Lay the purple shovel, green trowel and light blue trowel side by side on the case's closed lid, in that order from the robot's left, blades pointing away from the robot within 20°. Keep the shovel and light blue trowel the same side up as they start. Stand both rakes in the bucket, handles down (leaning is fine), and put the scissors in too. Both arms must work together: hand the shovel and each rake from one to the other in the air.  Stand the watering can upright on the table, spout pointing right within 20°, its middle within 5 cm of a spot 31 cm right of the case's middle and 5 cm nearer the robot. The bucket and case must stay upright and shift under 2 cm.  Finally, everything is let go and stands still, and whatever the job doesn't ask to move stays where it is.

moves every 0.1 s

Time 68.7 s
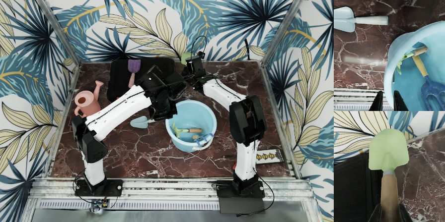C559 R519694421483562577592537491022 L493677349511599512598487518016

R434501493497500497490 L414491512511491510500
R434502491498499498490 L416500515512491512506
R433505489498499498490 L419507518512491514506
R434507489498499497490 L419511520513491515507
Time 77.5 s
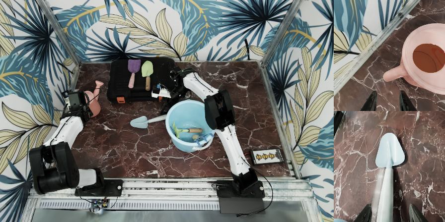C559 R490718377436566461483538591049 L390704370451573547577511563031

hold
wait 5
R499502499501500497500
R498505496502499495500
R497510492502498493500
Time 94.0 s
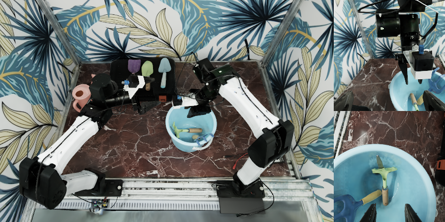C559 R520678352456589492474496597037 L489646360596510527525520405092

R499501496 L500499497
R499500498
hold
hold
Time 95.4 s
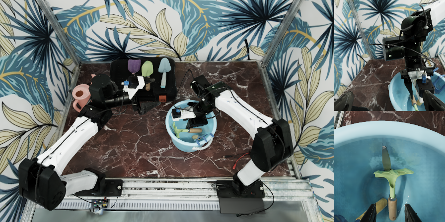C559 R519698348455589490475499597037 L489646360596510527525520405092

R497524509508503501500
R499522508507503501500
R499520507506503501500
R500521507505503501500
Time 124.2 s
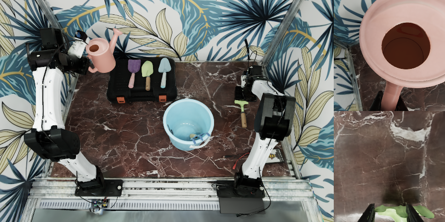C559 R593724402499593537600504492041 L420648399515576564592513463016

L580497511489521500490
L580509512490520501490
L580518514492519502490
R499501500500500500514 L578531515492518502490
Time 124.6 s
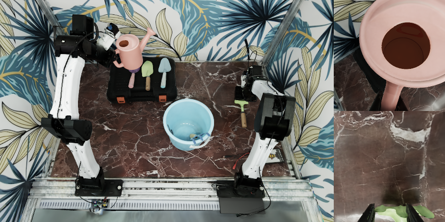C559 R593724402499593537600504492042 L448647403530578554580511441016

R499500500500500500508 L576536518494517503490
R500495498500500500505 L573542520496515503490
R500490497 L572546521497515503490
R500480487 L570550521499515503490
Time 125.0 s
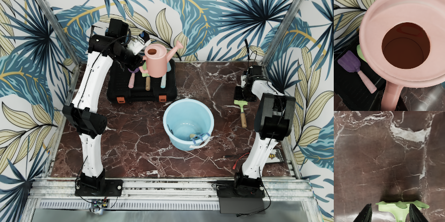C559 R593724402499593537600504492048 L473660406538582542566507426016

R500471477 L570552524502514502490
R501466457501500499500 L569555522503514501490
R502463443503500498500 L569558521503515501490
R503477433504500498500 L568563519503515501490
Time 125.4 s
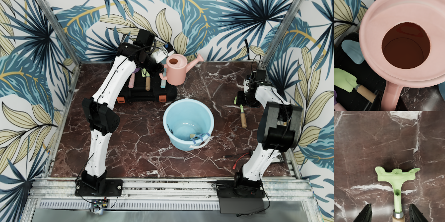C559 R592718387500593536600503491048 L495676410543583535553508416016

R503492432504500498500 L567567517502515501490
R503506444504500498500 L559556513503513500490
R502510459505499498500 L551543510504512498490
R502502484506498498500 L533522507504508497490
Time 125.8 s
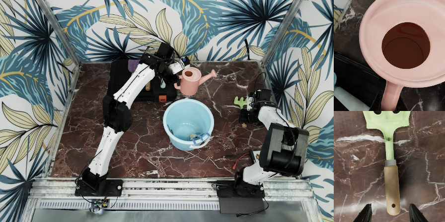C559 R593722366502594534599502489048 L511696411545585528542507409016

R501494499507498498500 L519507507504504497490
R501487509507498499500 L511499507504502497490
R500488508506498499500 L508500507503502498490
R500489505504499500500 L507503505
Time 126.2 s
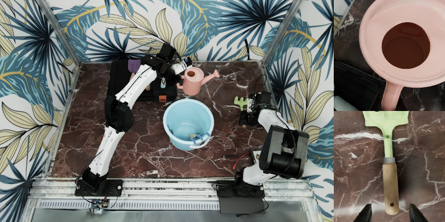C559 R593722366502593537599501490048 L514695413548583530540510409016

R500490504504499500500 L506504504
R500491503503499500500 L504509500
R500493503 L503511499
R500497502 L502507499
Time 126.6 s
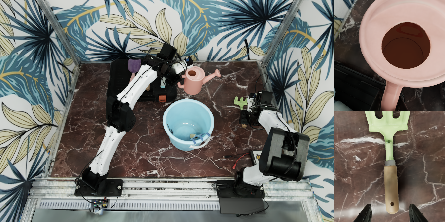C559 R593720367502592539600502491048 L515697414548582530539510409016

L502502499
L501498498
L500497498
L500498498
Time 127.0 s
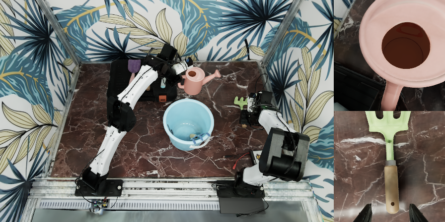C559 R593720367502592539600502491048 L515697414548583529539510408016

L500498498
L500499498
L500499498
L499498499
L499498499
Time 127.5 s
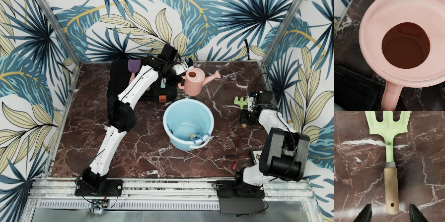C559 R593720367502592540600502491048 L515698413548583528539509408016

L499496500
L499496500
L500494501
L500492501
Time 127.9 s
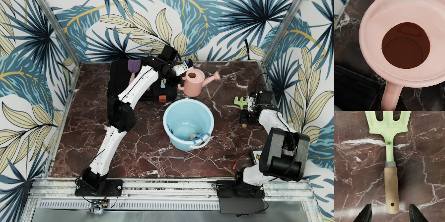C559 R593720367502592540600502491048 L515699413547584528539508408016

L500492501
L500492501
R501506503500499500500 L503499503
R503510506500498500500 L507506506502499498490
R503519510500497500500 L511519508
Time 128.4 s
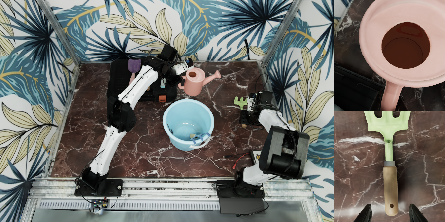C559 R593722367501593538600502491048 L515699414548583529539509408016

R504523514502496500500 L515529510501499498490
R502523515503496499500 L514531510
R501522513503497499500 L513535510
R500517509503498499500 L508540507
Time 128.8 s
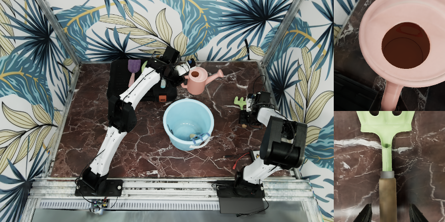C559 R595728371501592538600502494048 L519700415551580532538512408016

R498515505 L504542505496498501490
R498511501 L502538504495498501490
R497509498 L502532503496498501490
R497508496 L502529503496499501490
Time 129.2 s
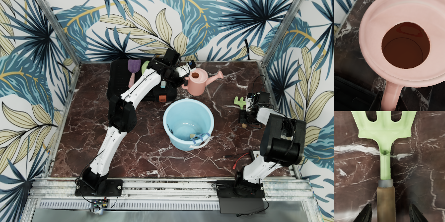C559 R595730373502591540600501494048 L520703416551579532539512409016

R496509495 L501529502496499501490
R496509494 L501529501495499502490
R496509494 L501529501495499502490
R497507495499499501460 L500526501496499502519
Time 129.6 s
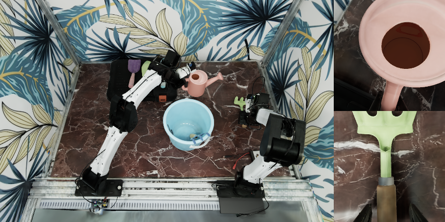C559 R595731372501592540600501494038 L520708416551581530539510408016

R498504498500499501460 L499516500497499501519
R499501500500500500473 L500502501500499500516
R499501500500500500479 L500497501
R500501500500500500479 L499498500
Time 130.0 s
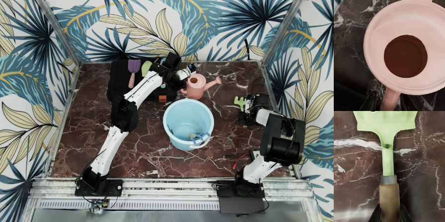C559 R595732372501592540600502495022 L520710416550581530539509408033

R500501500500500500479 L499499499
L499499499
L498499499
R500490498 L495491497
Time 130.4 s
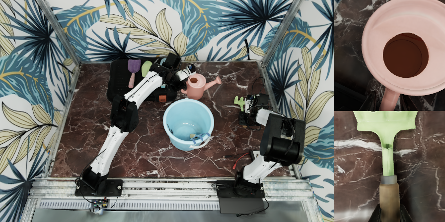C559 R595732372501592540600501495022 L520712416550582529539509408033

R500479497 L491483495
R494462497501497501490 L485463492
R489446499503494501490 L480439492503500498500
R473433506509483503490 L474417492505500494505
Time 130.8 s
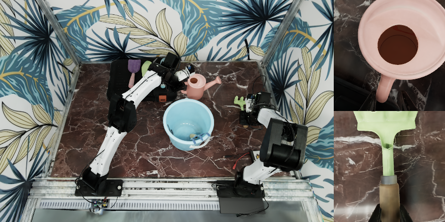C559 R593724370499592539600503498022 L518706413549582528539507408034

R457430509513473505490 L467409491505500491505
R441431506515462508490 L458408491506501487511
R433431505517456510490 L454413491506502485509
R432426505518453511490 L454418488506503484513
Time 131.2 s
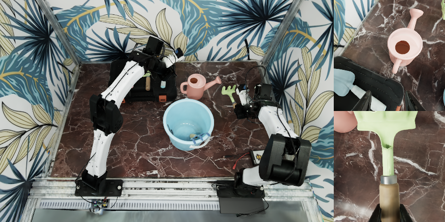C559 R578706373477585547594507532022 L504679412559573534543508410047

R432421505520451511490 L458418486508505483508
R431417503521450511490 L460419480508506484511
R430417500521450512490 L460418476509507484508
R427424497520449513490 L459419469510508485512
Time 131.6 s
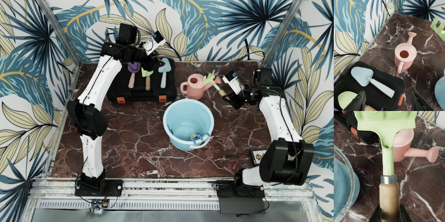C559 R559683377447571546568503573022 L490654410570559540544508411062

R425432495518449513490 L458421464510508485508
R420446492517449513490 L457426456511509485513
R416452490517449513490 L457431450512510486509
R413467488517451513490 L461451441514511486517
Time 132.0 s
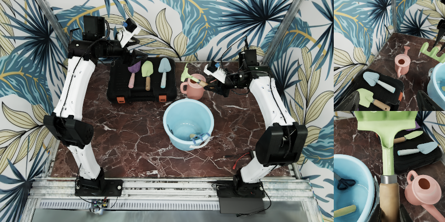C559 R535669380423559523523492597022 L473632400579543543543511410079

R412477488517454513490 L466465434517512485513
R414491488515458513490 L479497430518513486511
R417498490515461512490 L490511434523514487500
R431500492513468511490 L502530444524513490500
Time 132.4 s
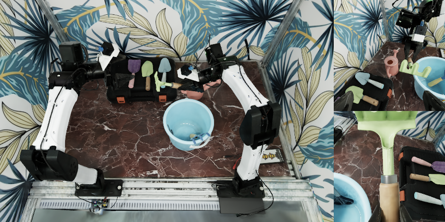C559 R507672380414551494481479596022 L464638377587528540538513409092

R443500493511474510490 L508539454524511492500
R468492493507484509490 L510535467522508494500
R486486493504491507490 L509527475520506495500
R497482492501495506490 L507504487518505497500
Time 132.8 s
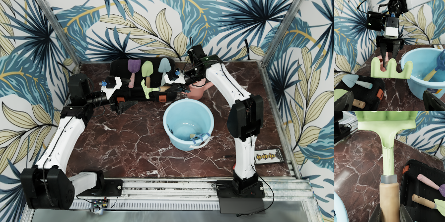C559 R495676380414548484466470589022 L466655365591518537533522408092

R499481494500497505490 L505491494514503498500
R500482495499498505490 L502484499511502499500
R500485495499498504490 L502488498507501499500
R500488495498499503490 L501492497504501499500
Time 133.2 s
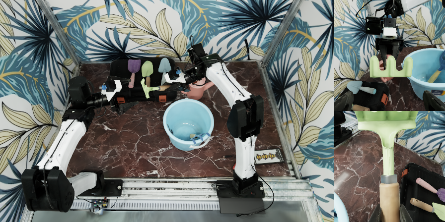C559 R495673379413546482465468588022 L466653365592513537532530410092

R500492497 L501494497
R501495498 L501497497
R501497499
R501497500
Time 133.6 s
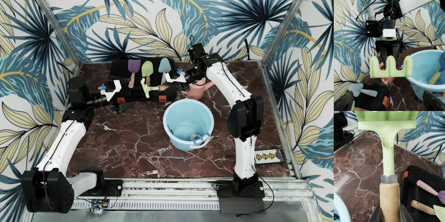C559 R495672379413545481465469589022 L467652364592512537532531411092

R501498500
R500498500
R500498500
R500498500
hold
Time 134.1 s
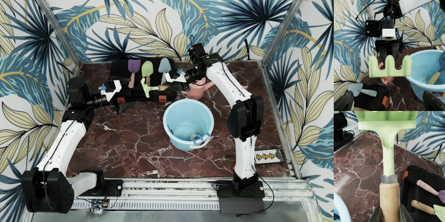C559 R495672379412545481465470589022 L467652364592512537532531410092

hold
hold
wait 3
L504501502499499501500
L508500503
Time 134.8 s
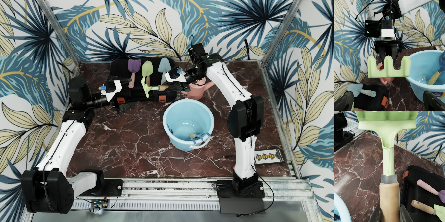C559 R495671379412545481466470589022 L468652364593512536531531410092

L514501507498498502500
L516501511498496502500
L520501516498495501500
L521501521499495501500
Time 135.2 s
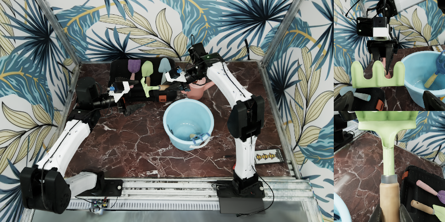C559 R495671379412545482466470589022 L474654364593515534529529409092

L522498524501495501500
L522495525502495500500
R496501497 L519495520502496500500
R492500493500497501490 L517495515503498499500
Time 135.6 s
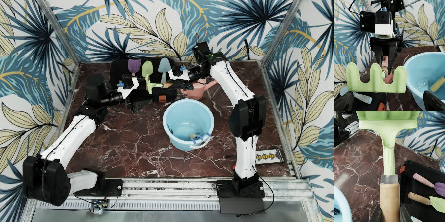C559 R499672382412546486470471591022 L479656369591516538533528410092

R489499490501495501490 L513494510
R487499488501495502490 L512493507
R486498487501494502490 L510493505503501499500
R486498487501494502490 L510493504503502500500
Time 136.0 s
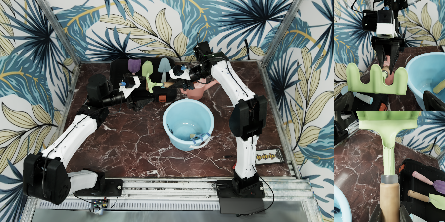C559 R500672383412546487471471591022 L480656370590516540535528411092

R486498486501494502490 L510493503503502500500
R485498487502494502490 L510493503503502500500
R485498487502493502490 L510493503503503500463
R486498487502493502490 L510493503503503499463
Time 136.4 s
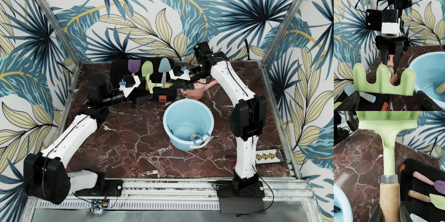C559 R500672382413547486470471591022 L480656371589516543537529412066

R486497488501494503490 L511494499502505499479
R485496488502494503490 L512495498502506499500
R485496488502494503490 L511495498502505499500
R486497488501494503490 L511494498502505499500
R486497487501494503490 L511494498502505499500
R485496487501494503490 L511495498502505499500
R486497487501494503490 L511495498502505499500
R486497487501494503490 L510495498502505499500
R486497487501494503490 L511495498502505499500
R486497487501494503490 L511495497502505499500
R486497487501494503490 L511495497502505499500
R486497487501494503490 L511495497502505499500
R486497487501494503490 L510495498502505499500
R486497487501494503490 L510495497502505499500
R486497487501494503490 L511495497502505499500
R486497487501494503490 L511495497502505499500
R486497487501494503490 L510495497502505499500
R486497487501494503490 L510495497502505499536
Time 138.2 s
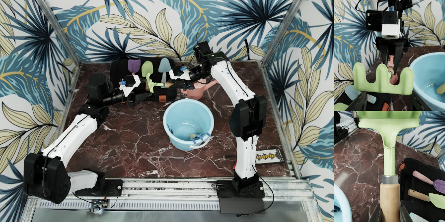C559 R500672383413547487471470591022 L480655371589516542537529412064

R486497487501494503490 L510495497502505499536
R486497485500493503490 L509495499502504500521
R486497484500493503490 L506495502
R486497484500493503490 L506496502
R486497484500493503490 L506496503
R486497484500493503490 L500495500
R486497484500493503490 L494494497
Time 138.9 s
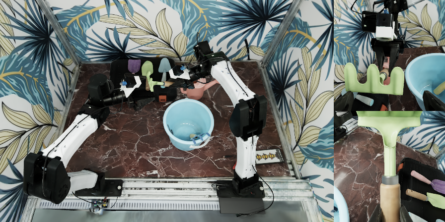C559 R500672384413547488471470591022 L481655370590516540535529411092

R486497484500493503490 L484493493
R487497485500493503490 L476492489
R490498487500494503490 L470492487
R499499496 L469495485
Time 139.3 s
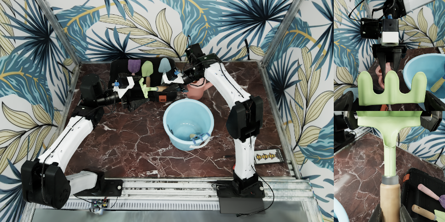C559 R493671377413545480463468587022 L477652367592514538533530410092

R510501509499503500490 L470500487
R514503513499505499490 L474503488
R510503510499504498490 L484506492
R503503504 L490507495
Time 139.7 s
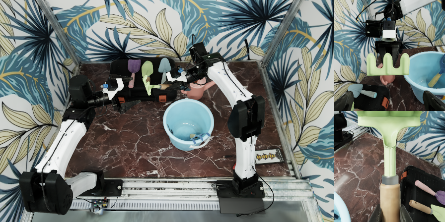C559 R496671379412544482466468588022 L469650364592513537532531410092

R499503501 L494507498
R498502500 L494506499
R498502500 L494505501
R498502500 L494504501
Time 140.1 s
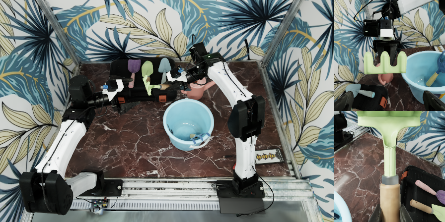C559 R496671379412544482466469589022 L468651364592514536531530410092

R498502501 L495503501
R499502502 L496502501
R500502502 L498501501
R501503502
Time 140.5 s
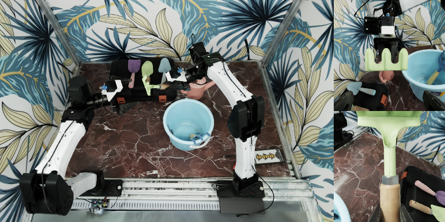C559 R495670379412544482466468588022 L467652364592514537532530410092

R500503501
R500503501
R500503501
R500502501 L502499502
R500502501 L505498503499499501500
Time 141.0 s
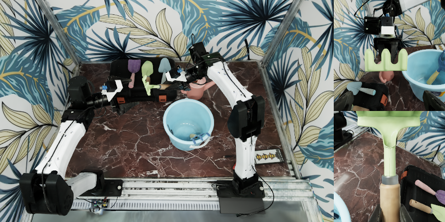C559 R496670379412545482466468588022 L467652364591514538532530410092

R500502501 L509497504498499502500
R500502501 L513495506498499503500
R500502501 L515491507499499503500
R500502500 L515490510499498504500
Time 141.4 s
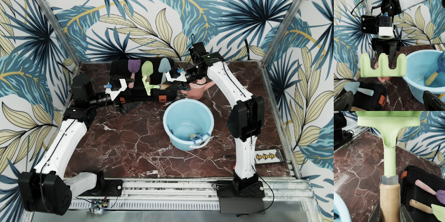C559 R495671379412545482466468589022 L471651364591518537531529409092

L512493510499498504500
L511494510499498503500
L506496508499498502500
L504497507
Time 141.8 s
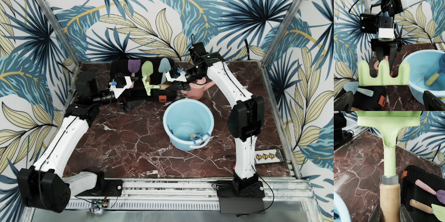C559 R495671379412545482466469589022 L474651365590521538532528409092

L505496507
L507495507
L511495508
L513494510
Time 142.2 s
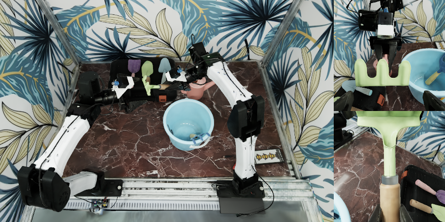C559 R495671379412545482466469589022 L475653366590523537531527409092

L515493511
L516491513503499499500
L517490515503499499500
L518489516503499498500
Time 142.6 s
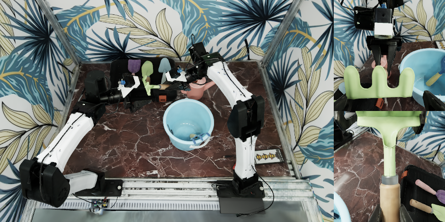C559 R496671379412545482466469589022 L479654367590524537530527409092

L516489515503499498500
L514489514504498498500
L510487511504498498500
L507486509504499498500
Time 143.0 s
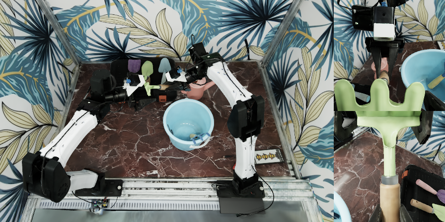C559 R496671379413545482466469589022 L483655369590525537531527409092

L504486508503499498500
L504486507503499498500
L504488507503499498500
L504488507503499498500
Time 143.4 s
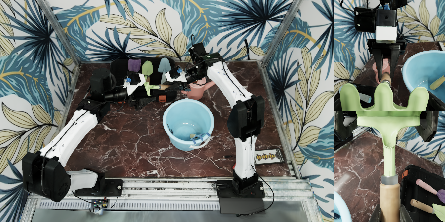C559 R496671379413545482466469589022 L483654370589524538531528409092

L503490505502500498463
L502493503501500499463
L501497501501500499479
L500497501501500499485
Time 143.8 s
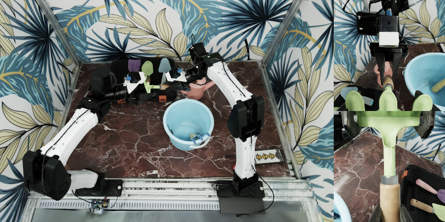C559 R496671379412545482466470589022 L484653371590522538531528409070

L500497501501500499485
L500497501501500499485
L500497501
L500497501
L500498501
L500497501
L500497500
L500497500
L500498500
L500498500
L500498500
L500498500
L500498500
L500498500
hold
R500499500501500500526
R500499500501500501526 L500498500
R500500500501500500521
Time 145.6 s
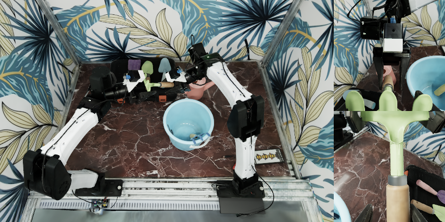C559 R495672379413545481465469589046 L484650372590519539533530410070

R502499501 L499506498
R503497502 L499509497497500503490
R502497502 L499509497497500503490
R509492503 L499509497497500503490
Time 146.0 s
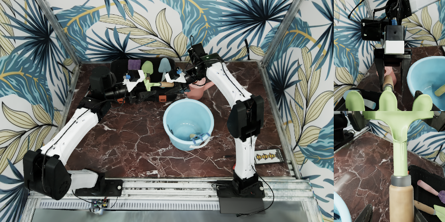C559 R495672378413545481465469588046 L484651372590520539533529410070

R515487503 L500507497498500502490
R531481503499504500500 L495503496
R545477503498508500500 L491499494499500501490
R561485499494519500500 L488492489494496502490
